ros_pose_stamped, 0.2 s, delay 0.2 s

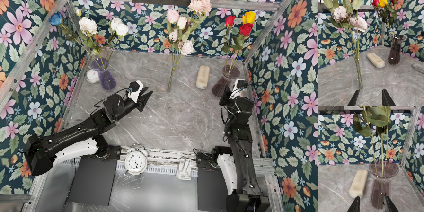R 291 -313 283, 99 -4 -15, -4 -100 -1, 31. L 236 71 284, 74 -66 -7, -67 -75 0, 29. Camera -183 -6 946, 46 3 -89, 8 -100 1
right_pose: {position: {x: 0.2907, y: -0.3131, z: 0.2828}, orientation: {x: 0.757, y: -0.020, z: 0.653, w: 0.009}}
right_gripper: {position: 0.0305}
left_pose: {position: {x: 0.2357, y: 0.0714, z: 0.2838}, orientation: {x: 0.683, y: -0.260, z: 0.637, w: 0.243}}
left_gripper: {position: 0.0294}

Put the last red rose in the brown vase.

right_pose: {position: {x: 0.2879, y: -0.3179, z: 0.2964}, orientation: {x: 0.739, y: -0.031, z: 0.673, w: 0.024}}
right_gripper: {position: 0.0307}
left_pose: {position: {x: 0.2358, y: 0.0716, z: 0.2836}, orientation: {x: 0.683, y: -0.260, z: 0.638, w: 0.244}}
left_gripper: {position: 0.0300}
